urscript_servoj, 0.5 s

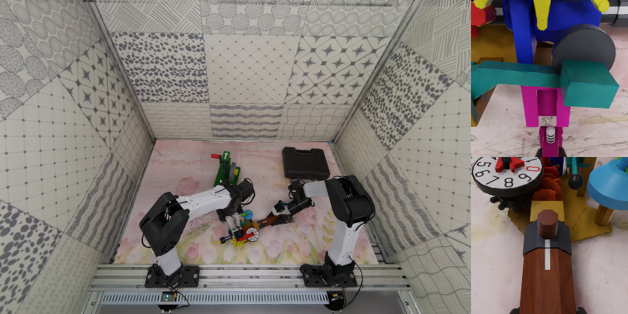R joints 13 113 53 -43 -58 -107, 219 -107 23, -32 80 -50, 93 36 0, 32. L joints -48 99 67 -56 -9 111, 225 94 63, 12 7 -99, -37 93 2, 8. Camera -116 76 888, 64 -1 -77, 0 -100 2
servoj([0.2300, 1.9778, 0.9179, -0.7545, -1.0199, -1.8611]) # right
rq_move(164) # right
servoj([-0.8379, 1.7249, 1.1622, -0.9691, -0.1583, 1.9296]) # left
rq_move(232) # left

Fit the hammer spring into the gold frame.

rq_move(255) # right
servoj([-0.8479, 1.7065, 1.1567, -0.9700, -0.1468, 1.9255]) # left
rq_move(255) # left
